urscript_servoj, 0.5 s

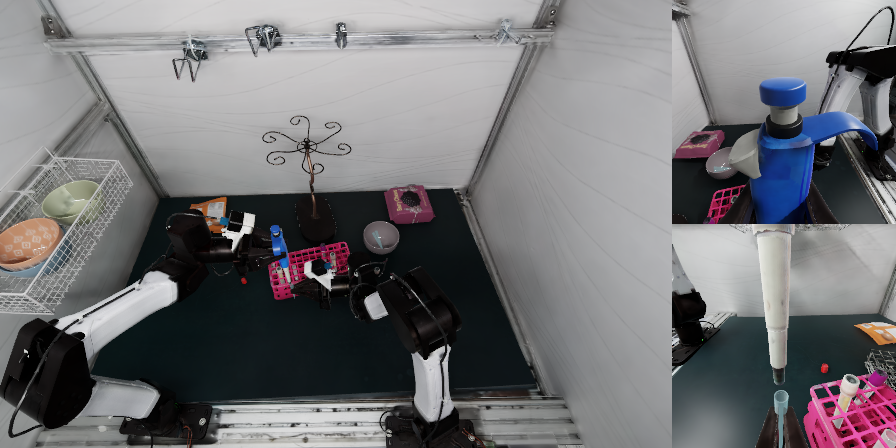R joints 28 114 45 60 -66 -8, 291 26 124, -8 99 -7, 100 8 -1, 6. L joints -19 80 52 24 65 7, 293 42 303, 9 -100 -2, -99 -9 -5, 32. Camera -112 -110 876, 64 5 -77, 6 -100 -1
servoj([0.4876, 1.9942, 0.7901, 1.0517, -1.1487, -0.1322]) # right
rq_move(238) # right
servoj([-0.3398, 1.4005, 0.9090, 0.4193, 1.1332, 0.1203]) # left
rq_move(166) # left

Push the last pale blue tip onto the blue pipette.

servoj([0.4906, 2.0073, 0.8046, 1.0754, -1.1539, -0.1382]) # right
rq_move(255) # right
servoj([-0.3395, 1.4005, 0.9090, 0.4203, 1.1333, 0.1202]) # left
rq_move(255) # left
